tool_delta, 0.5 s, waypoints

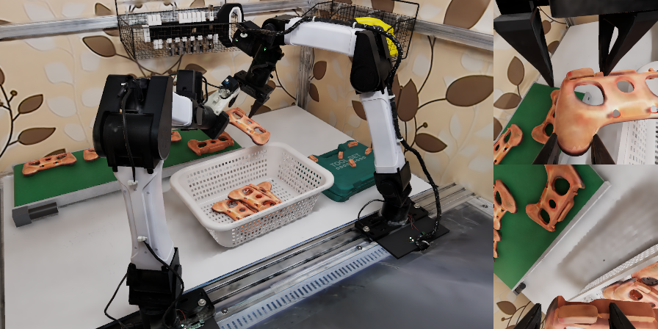R -19 423 988, -42 91 5, 84 41 -36, 57. L -69 426 926, 38 44 82, 73 40 -55, 26. Camera 634, 0 52 85, 100 1 0

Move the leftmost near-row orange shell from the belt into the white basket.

R522513486494503488501 L494507496498498499474
